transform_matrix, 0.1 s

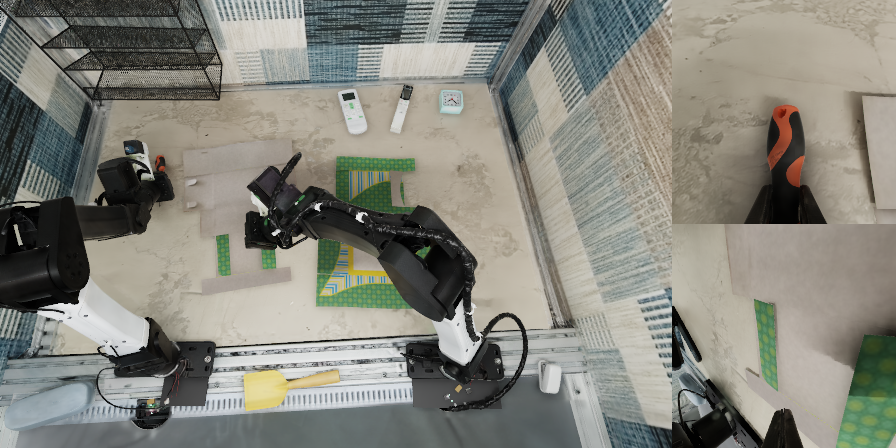R 240 139 62, -11 65 -75, 11 -74 -66, 0. L 429 398 21, 76 12 -63, 16 -99 0, 17. Camera -11 -49 807, 37 0 -93, 1 -100 1
right matrix: 0.988 0.107 -0.111 0.240 0.154 -0.740 0.654 0.139 -0.013 -0.664 -0.748 0.062; gripper: 0.000
left matrix: 0.624 0.162 0.765 0.429 0.106 -0.987 0.123 0.398 0.775 0.004 -0.632 0.021; gripper: 0.017

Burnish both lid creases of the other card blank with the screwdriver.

right matrix: 0.988 0.106 -0.112 0.240 0.154 -0.741 0.654 0.139 -0.013 -0.663 -0.748 0.062
left matrix: 0.594 0.136 0.793 0.435 0.083 -0.991 0.109 0.395 0.801 0.001 -0.599 0.024; gripper: 0.000
